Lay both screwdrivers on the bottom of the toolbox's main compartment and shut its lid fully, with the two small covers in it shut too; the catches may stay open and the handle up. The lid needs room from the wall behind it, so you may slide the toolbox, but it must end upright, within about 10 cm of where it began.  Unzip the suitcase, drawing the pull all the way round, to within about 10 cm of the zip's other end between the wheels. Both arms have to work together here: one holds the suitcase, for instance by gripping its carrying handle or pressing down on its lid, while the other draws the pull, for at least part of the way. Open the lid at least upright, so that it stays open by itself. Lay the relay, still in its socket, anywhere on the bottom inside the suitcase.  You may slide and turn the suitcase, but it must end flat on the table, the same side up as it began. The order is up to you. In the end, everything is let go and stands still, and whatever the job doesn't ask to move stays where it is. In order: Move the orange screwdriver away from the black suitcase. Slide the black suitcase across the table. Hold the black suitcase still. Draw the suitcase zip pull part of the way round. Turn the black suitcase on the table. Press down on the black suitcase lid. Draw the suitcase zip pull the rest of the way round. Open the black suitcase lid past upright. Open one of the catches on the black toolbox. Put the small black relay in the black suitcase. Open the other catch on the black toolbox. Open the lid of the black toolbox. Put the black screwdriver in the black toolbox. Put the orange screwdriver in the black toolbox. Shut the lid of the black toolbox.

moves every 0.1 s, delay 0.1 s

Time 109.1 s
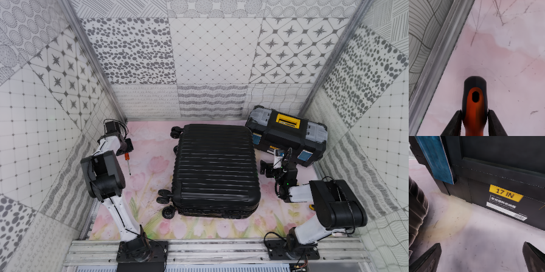C552 R587712372497545589600501503092 L393716388482590541591501540027

L500527504502503500490
L500521502
L500516502
L500513501
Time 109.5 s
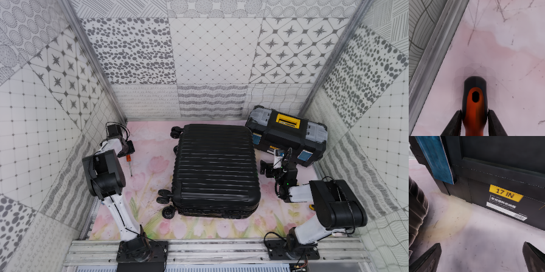C552 R587712372497545589600501503092 L393719389481589542592500540027

L501513500
L501514499
L501514498
L501513498
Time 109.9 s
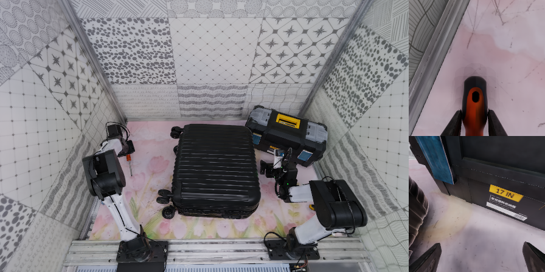C552 R587712372497545589600501503092 L393720389482588543592500539027

L500509498
L499503500
hold
hold
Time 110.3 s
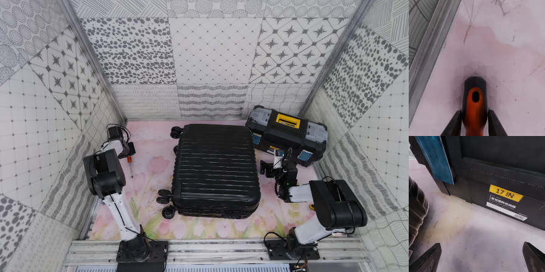C552 R587712372497545589600501503092 L393722389483589543593500538027

hold
L500500500499500500524
L500500500499499500524
L500500500500500500521
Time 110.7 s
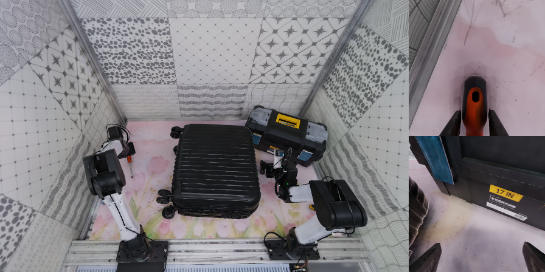C552 R587712372497545589600501503092 L393722389483589543593500538049

hold
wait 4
L500488498
L501476498
L501459496
